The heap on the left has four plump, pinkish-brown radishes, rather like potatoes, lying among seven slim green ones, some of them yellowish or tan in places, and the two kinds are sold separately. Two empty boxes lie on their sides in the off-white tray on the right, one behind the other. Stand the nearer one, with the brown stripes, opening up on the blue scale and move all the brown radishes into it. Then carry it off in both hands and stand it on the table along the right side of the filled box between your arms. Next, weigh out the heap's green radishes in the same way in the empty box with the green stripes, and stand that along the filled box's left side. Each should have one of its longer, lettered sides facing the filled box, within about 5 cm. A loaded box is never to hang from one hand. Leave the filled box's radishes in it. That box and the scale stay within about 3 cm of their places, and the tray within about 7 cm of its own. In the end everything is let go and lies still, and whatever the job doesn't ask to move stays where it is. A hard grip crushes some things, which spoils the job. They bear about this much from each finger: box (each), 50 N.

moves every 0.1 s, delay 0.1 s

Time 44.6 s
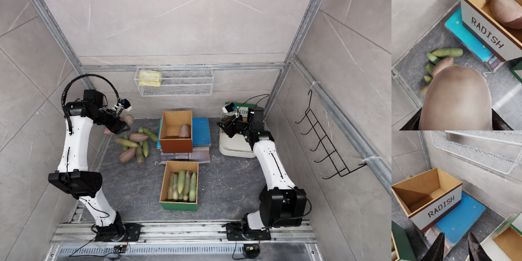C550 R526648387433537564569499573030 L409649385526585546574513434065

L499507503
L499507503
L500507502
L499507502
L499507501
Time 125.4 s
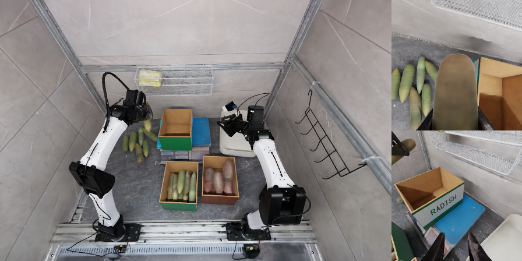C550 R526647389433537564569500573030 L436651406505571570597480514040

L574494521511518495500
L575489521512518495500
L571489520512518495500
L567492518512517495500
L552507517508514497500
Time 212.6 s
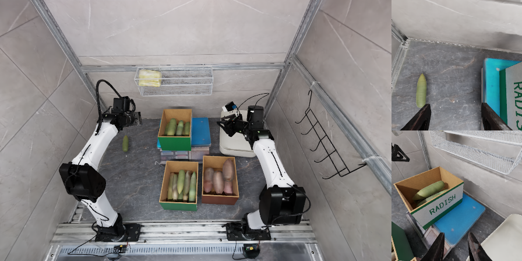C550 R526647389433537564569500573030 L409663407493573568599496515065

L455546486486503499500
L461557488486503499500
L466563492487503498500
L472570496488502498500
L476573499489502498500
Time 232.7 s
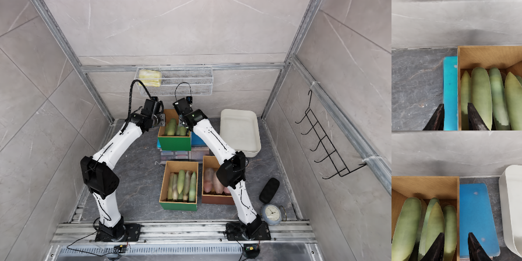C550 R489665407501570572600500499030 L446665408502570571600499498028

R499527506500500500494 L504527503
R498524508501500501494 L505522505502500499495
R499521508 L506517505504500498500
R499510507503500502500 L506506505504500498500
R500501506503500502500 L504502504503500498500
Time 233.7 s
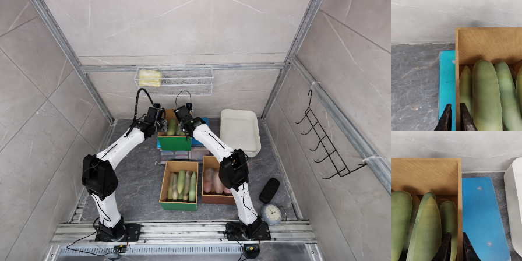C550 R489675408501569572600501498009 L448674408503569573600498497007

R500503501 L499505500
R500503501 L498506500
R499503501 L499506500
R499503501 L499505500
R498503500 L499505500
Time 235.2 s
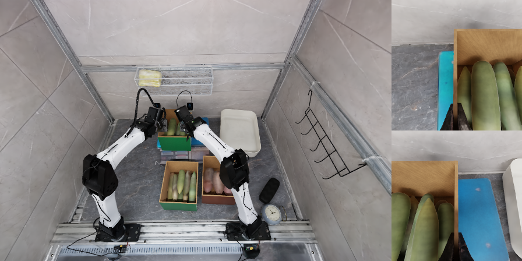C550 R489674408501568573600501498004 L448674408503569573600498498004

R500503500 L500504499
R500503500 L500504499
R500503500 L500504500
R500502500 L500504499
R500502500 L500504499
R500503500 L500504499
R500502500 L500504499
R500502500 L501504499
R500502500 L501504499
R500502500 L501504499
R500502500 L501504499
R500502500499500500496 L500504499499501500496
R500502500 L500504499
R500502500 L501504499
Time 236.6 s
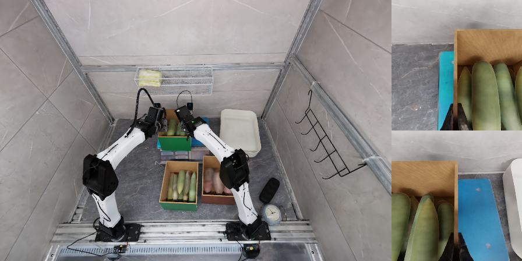C550 R489674409501568573600501498004 L448674408502569573600498498004

R499502499 L502504499499501500504
R499502499 L502504499
R499485500502501501504 L502486500502500499500
R499468501505501502500 L503469501505500498500
R499451500508502504500 L503451501508499497500
R499433499511502506500 L503433501512499496500
R498425493512502506500 L501424495513499496500
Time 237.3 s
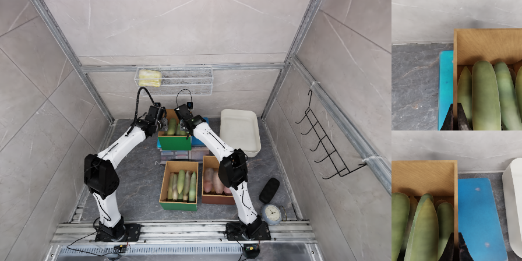C550 R489674409501571571600500498004 L448673408502571571600499499004

R498416489514503506500 L501416493515499496500
R495414482516504507500 L498412487517500496500
R491413476518504508500 L493411482519500497500
R482422464518504509500 L483418469520500497500
R474427455518504510500 L475423460520500498500
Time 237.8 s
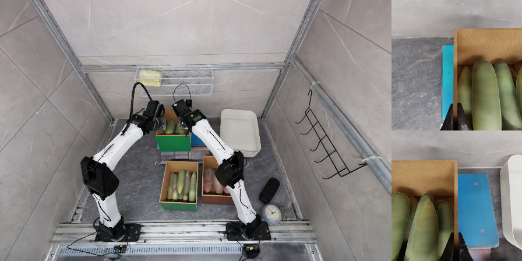C550 R487667402501575566600499499004 L446667401500576565600499501004

R468430446519504510500 L470426452522500497500
R469431444521505511500 L471426451524502498500
R470434444521506511500 L473429453525503497500
R472438446521506511500 L475433456526504497500
R472443448521507511500 L475438458525504497500
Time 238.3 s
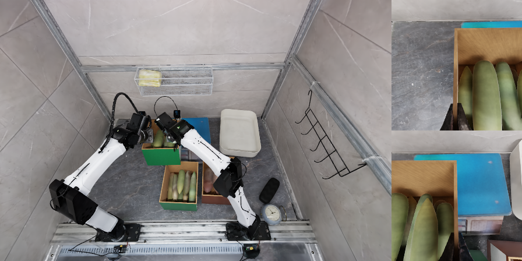C550 R474666381500576564600500501004 L433665379496577564600502504004

R472447448520507512500 L475442459525505497500
R472449448519507512500 L475444459524505498500
R473451449518506512500 L476445459524505497500
R473453449518506511500 L476448460524505497500
R471457450516506511500 L474452460523505498500
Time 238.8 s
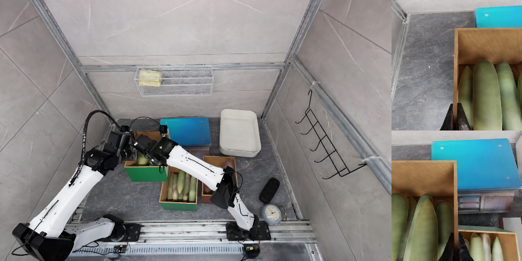C550 R460665355498574567600502500004 L418663354494575566600504503004

R470469453515506510500 L474463463522506499500
R471479456514506510500 L476473466521506499500
R479495469514506509500 L483490482521507498500
R485505483514506508500 L491501497521508498500
R491512499515506507500 L498508514522509497500
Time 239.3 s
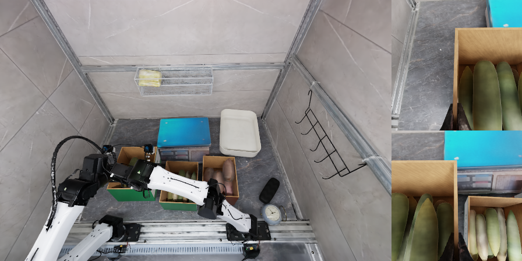C550 R447674336499574567600501500004 L406673334494576565600504504004

R495510511515506507500 L503505525525509497500
R497503517516506507500 L505498533528509497500
R496497519517505507500 L505493536530509497500
R494490520518504508500 L503484536531508499500
R493488520518504509500 L501479536530508501500
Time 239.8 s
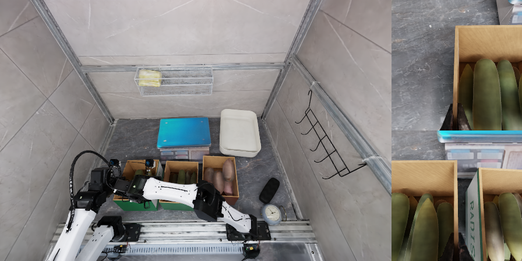C550 R447694334505576565600495498004 L405695333501579561600498501004

R493483520518504510500 L501472535529507502500
R494485516515503509500 L502475531526506502500
R495486513512503508500 L503477527524505501500
R496489511511502507500 L503482524521504501500
R496490506508501505500 L503487516515503500500
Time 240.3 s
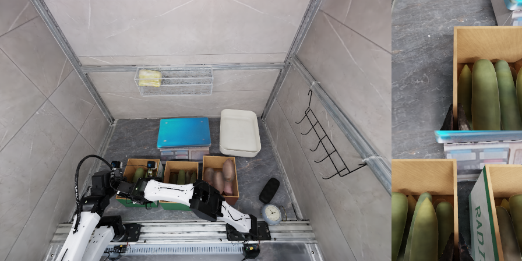C550 R446700337505571570600499495004 L404699338502571570600500497004

R497494502505500504500 L503493509510503500500
R497498498502499503500 L503499502505502499500
R497502495500499502500 L503504497502502499500
R497502495 L503504497
R498501495 L503504498
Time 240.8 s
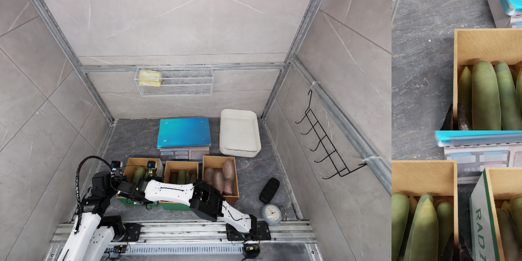C550 R446699338504570572600499495004 L404699339502569572600500497004

R498501495 L503504498
R498501495 L503504498
R498501495500499502515 L503504498501502499514
R498501495500499502515 L503504498501502499514
R498500496501499501511 L503504497501502500510
R502499497 L502502498
R502500497 L502502498
R502499497 L502502498
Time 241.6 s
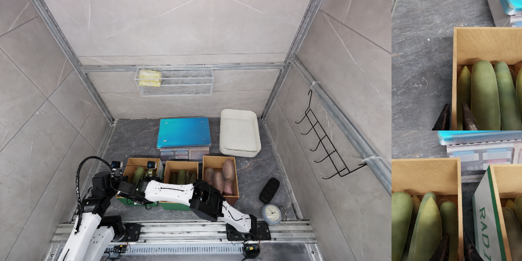C550 R445700338502570571600502495018 L405699339503569572600499497017

R503499497 L502502498502502501500
R503499497 L501502498
R503500497 L501501498
R503500497 L501502498502502501500
R503500497 L501502498502503501500
R503500497 L501502498502503501500
R503500497 L502502498501503501500
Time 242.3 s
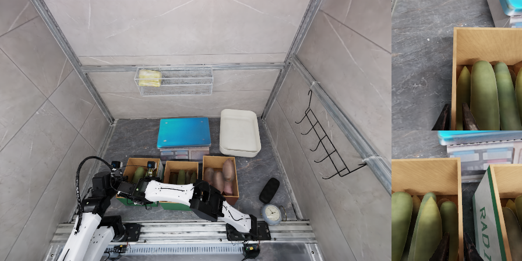C550 R445700338502570571600502495018 L405699339504569572600498497017

R503500497 L501502498501503502500
R503500497 L501501498501503502500
R503489497 L501490497501503502500
R503478497 L501478497501502502500
R504460497501500498507 L501458497502502502508
R504442499502500499507 L500437500505502502508
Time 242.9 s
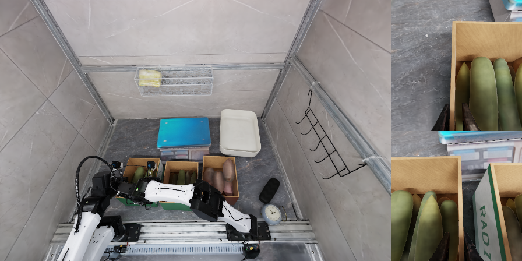C550 R444698336501571570600502496021 L405699337504573568600497497020

R515432503503501499511 L492421508508502502516
R526431506503501497508 L485420511508502502512
R549445510503501495513 L476436514506503503520
R566450514503501495509 L473450516506505503514
R578454518503501497513 L479463514506508504514
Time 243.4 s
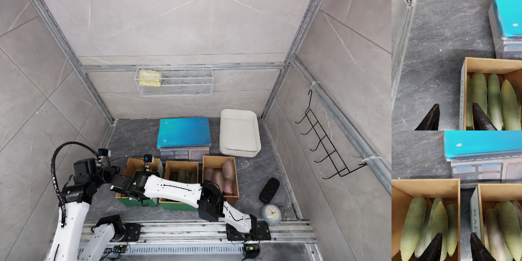C550 R451682336502573569600500497040 L396676341500573568600496504049

R574454523505502501508 L486466514508510504507
R562461521506501503510 L497469510510510505500
R551469518506500503506 L501471506511509506500
R538475514505499502506 L504473504512508506500
R530477513505499502500 L503474504512506506500
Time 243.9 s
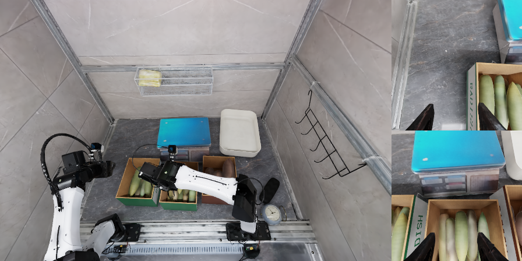C550 R474673341504573569600500495054 L392675344504576565600494501056

R520479510505499502500 L502473505512505506500
R513481507505500501500 L501473505512505506500
R509481506505500501500 L500475505511504505500
R509482506505501501500 L500482505508503504500
R509482505505501501500 L499491504505501502500
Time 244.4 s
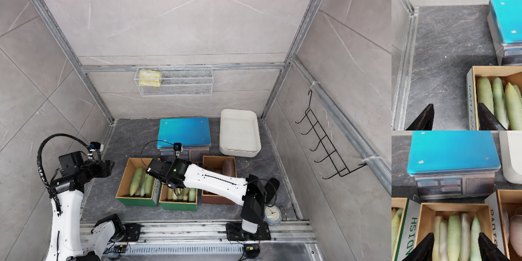C550 R478672343502572569600500497056 L393669344504570571600499496056

R509482505505502501500 L499498502
R509483505504502501500
R508486505504502501500
R506490504503501500500 L499502499
R503494503 L500503499
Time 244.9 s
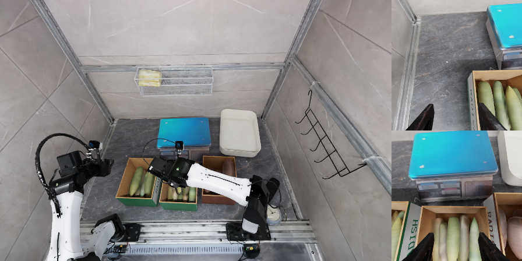C550 R480669344501571571600502496056 L392667345504568573600500495056

R501497501 L500503499
L500502499
L500503499
L500503499
L500503499
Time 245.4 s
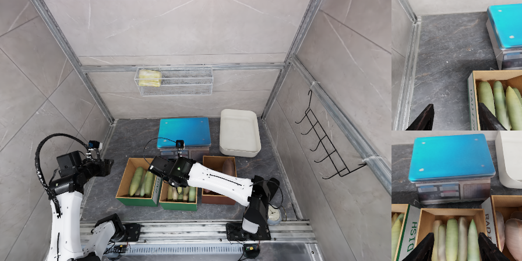C550 R480668344502570572600501496056 L392667345504568573600500495056

L500502500
hold
hold
hold
hold
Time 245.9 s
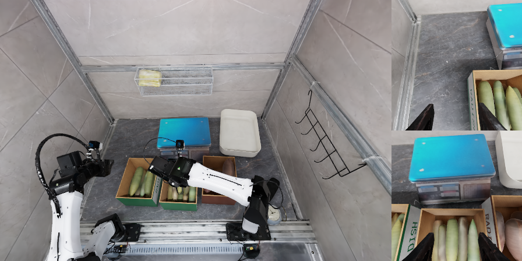C550 R480668344502570572600501496056 L392668345504569573600500495056

hold
hold
hold
hold
hold
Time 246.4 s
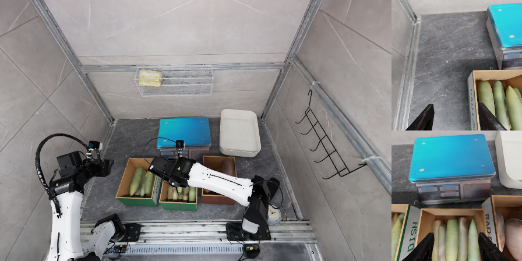C550 R480667344502570572600501496056 L392668345504569573600500495056

hold
hold
hold
hold
hold
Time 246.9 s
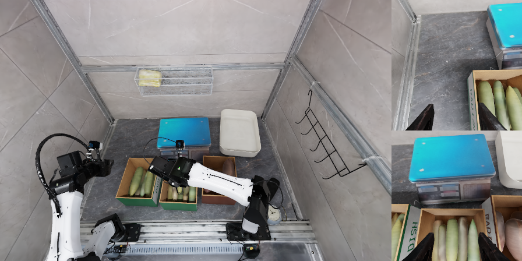C550 R480667344502570572600501496056 L392668345504569573600500495056

done
